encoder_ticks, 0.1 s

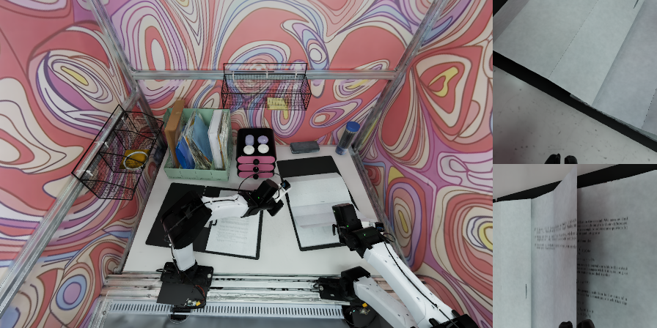R joints 20 48 31 -43 29 98, 219 -310 102, 57 -30 -76, -82 -17 -55, 1. L joints -48 101 59 -1 2 2, 307 -52 83, 46 -56 -69, -78 -63 0, 2. Camera -143 38 891, 63 8 -77, 9 -100 -2
2278,2590,2398,1553,2383,3160,1,1502,3202,2717,2041,2071,2072,2

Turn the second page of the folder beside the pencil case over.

2252,2743,2585,1473,2356,3135,1,1502,3202,2717,2041,2071,2072,2
